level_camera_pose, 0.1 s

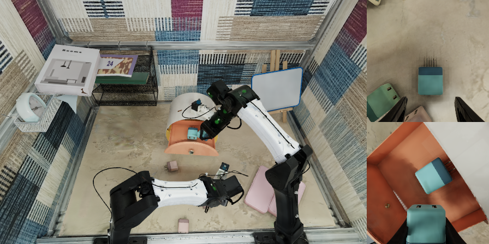R 87 647 466, -41 91 5, 61 24 76, 41. L 140 829 314, 21 86 47, 90 1 -43, 62. Camera 885, 0 77 63, 100 0 0
R522662367459591505561524576041 L535707328521586547590501457062

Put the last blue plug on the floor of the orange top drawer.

R521662366457590504563526573029 L536708329522585548591501457063
